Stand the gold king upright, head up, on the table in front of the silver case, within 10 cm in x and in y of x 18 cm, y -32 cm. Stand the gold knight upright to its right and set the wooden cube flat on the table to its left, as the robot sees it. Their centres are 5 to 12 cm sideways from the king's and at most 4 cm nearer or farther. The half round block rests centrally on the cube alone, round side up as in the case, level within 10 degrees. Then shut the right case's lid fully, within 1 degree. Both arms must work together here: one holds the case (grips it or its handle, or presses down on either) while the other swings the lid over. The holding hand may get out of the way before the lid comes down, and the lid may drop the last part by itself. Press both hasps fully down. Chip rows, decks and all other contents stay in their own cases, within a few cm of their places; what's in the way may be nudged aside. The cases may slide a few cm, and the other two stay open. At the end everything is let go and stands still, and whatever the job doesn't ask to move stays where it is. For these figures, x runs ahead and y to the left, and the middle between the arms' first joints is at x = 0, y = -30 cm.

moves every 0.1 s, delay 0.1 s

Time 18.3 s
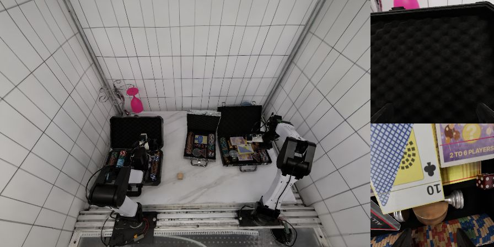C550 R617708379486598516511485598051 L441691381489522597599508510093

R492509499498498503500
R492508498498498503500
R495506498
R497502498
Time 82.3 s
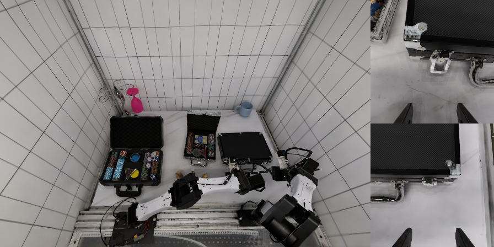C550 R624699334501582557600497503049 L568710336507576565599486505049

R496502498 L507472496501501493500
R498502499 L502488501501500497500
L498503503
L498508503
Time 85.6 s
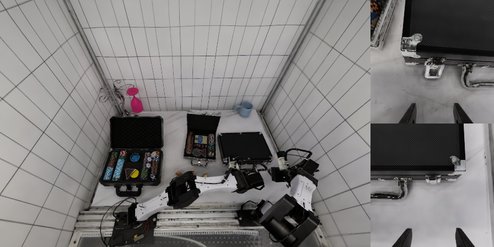C550 R622700333498583556600500503049 L568708338513573567598480503040

L508514508499503496494
L509512505499503497494
L508509502499502497494
L505507501499502498494
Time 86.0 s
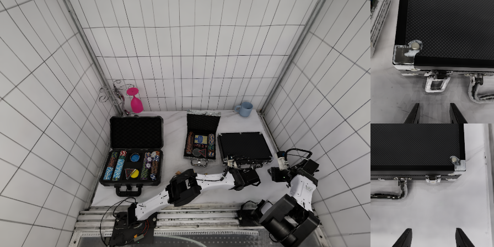C550 R622700333498583556600500503049 L569713342515573567598478502032

L503504499498501498494
L503502498498501499494
L503501498498501499494
L503501498498501499494
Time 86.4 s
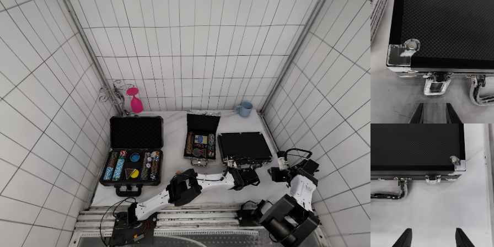C550 R622700333498583556600500503049 L569714343515572567598478502024

L503500498
L502500499
L502499500
hold
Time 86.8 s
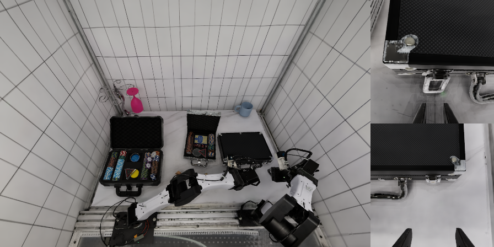C550 R622700333498583556600500503049 L570715342516574566597478501019

L501498501
L501498500
L501498500
hold
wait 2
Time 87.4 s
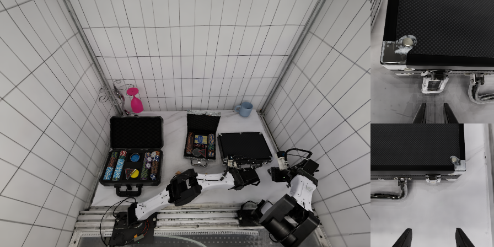C550 R622700333498583556600500503049 L570715342516574566597477501019

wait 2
L500501503
L500501507
L500502509
L500503511
L500503511
L501502510
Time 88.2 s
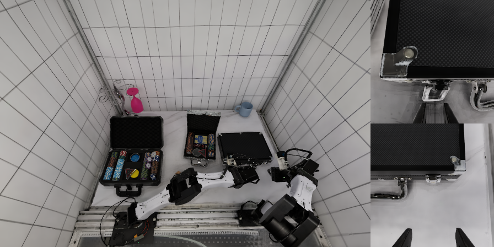C550 R622700333498583556600500503049 L570715345516573566597478502019

L502501509
L502501510
L500502511
L499502513
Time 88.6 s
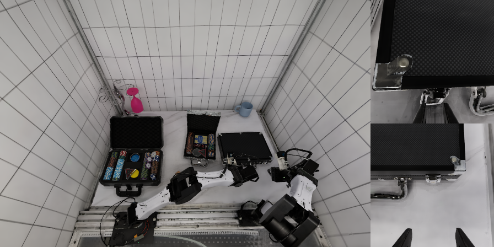C550 R622700333498583556600500503049 L570715346517574565597478501019

L499502514
L499502515
L498502513
L498501510
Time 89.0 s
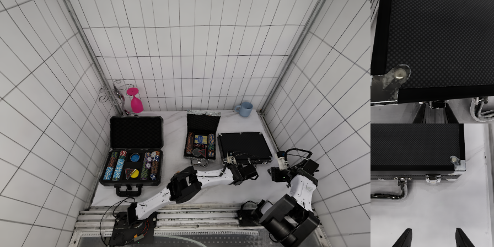C550 R622700333498583556600500503049 L570715348517574565597478500019

L499500507
L499500506
L499500505
L499500506
L499500505
L499500505
L499500505
L499500505
L499500505
L499499504
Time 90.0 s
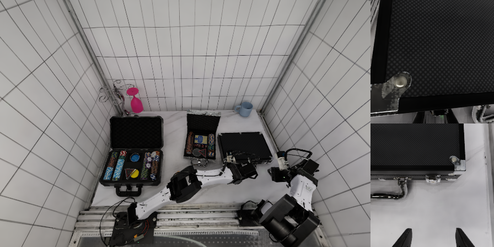C550 R622700333498583556600500503049 L570716349517574565597478500019

L499499504
L499499504
L499499503
hold
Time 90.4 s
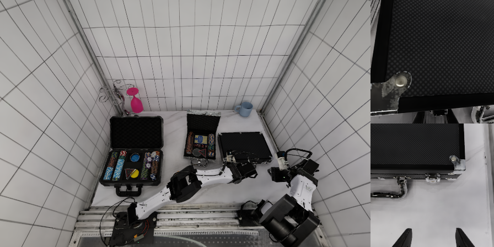C550 R622700333498583556600500503049 L570716350517574565597477501019

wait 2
L500496492
L500492484
L500482474
L500472465
L500462458500501500531
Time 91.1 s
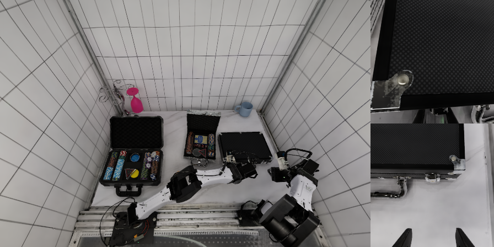C550 R622700333498583556600500503049 L570715350516573567597477502019

L501451454499502500531
L502447458498502498518
L502447466498501497500
L498459474498501498500
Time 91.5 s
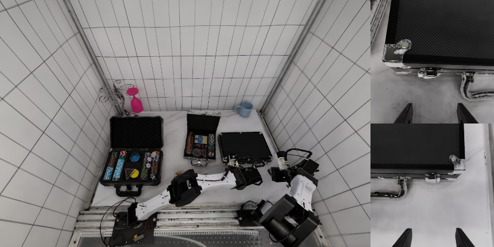C550 R622700333498583556600500503049 L571709342515572567598479501049

L495472480
L494479481
L496481481497501500500
L497480481497501499500
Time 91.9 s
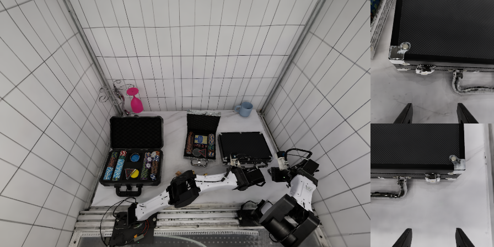C550 R622700333498583556600500503049 L571706340515572568598478501049

L498480481497502499500
L499480485498502499500
L500485487498502499500
L501494491
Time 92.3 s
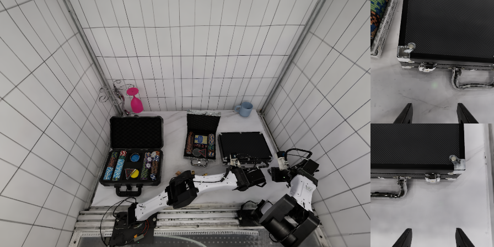C550 R622700333498583556600500503049 L570702339515572567597478502049

L500503496
L500507499
L500507500
L501506500
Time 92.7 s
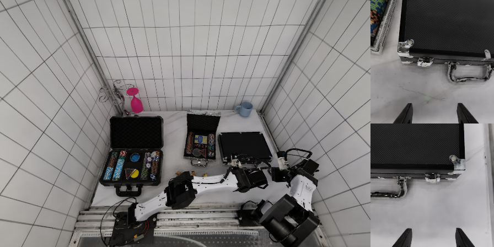C550 R622700333498583556600500503049 L570699336517573566597477501049

L501505500
L501505501
L501504501
L501504501
L501504501
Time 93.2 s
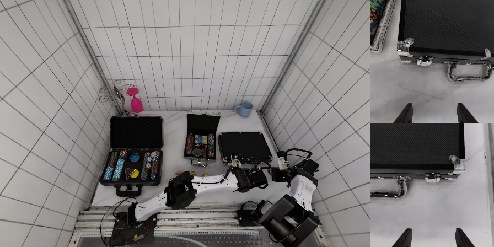C550 R622700333498583556600500503049 L571699336517573566597477500049

L500505501
L500506500
L500505500
L500506500
L500504500
L500502500
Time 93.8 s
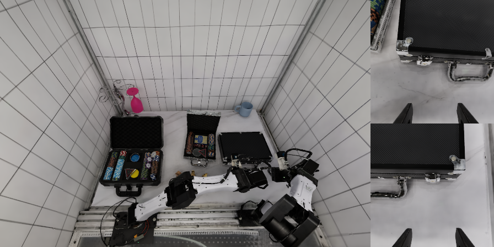C550 R622700333498583556600500503049 L571700336517573566597477500049

hold
hold
hold
hold
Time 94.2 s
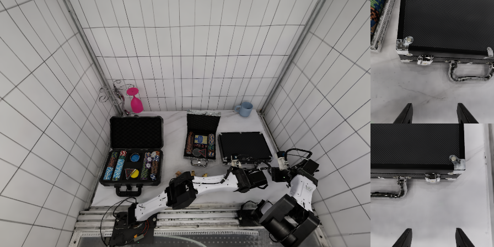C550 R622700333498583556600500503049 L571700336517573566597478500049

hold
hold
hold
hold
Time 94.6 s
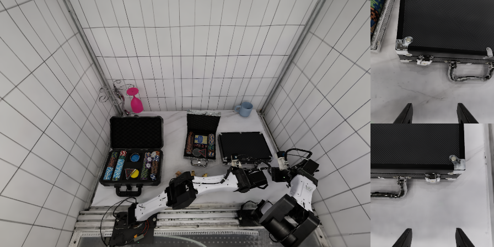C550 R622700333498583556600500503049 L571700336517573566597477500049

done
